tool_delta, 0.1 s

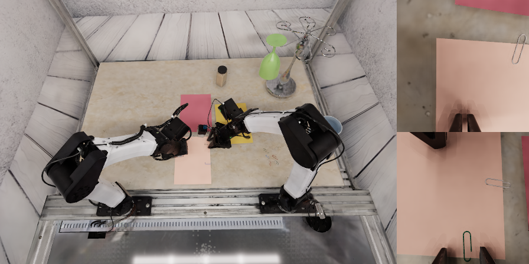R 33 808 374, -60 80 -5, -5 3 100, 33. L -94 810 338, 19 95 24, 97 -22 9, 4. Camera 825, -2 88 47, 100 2 0

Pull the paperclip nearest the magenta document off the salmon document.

R496499505500500497501 L486486515504494500499
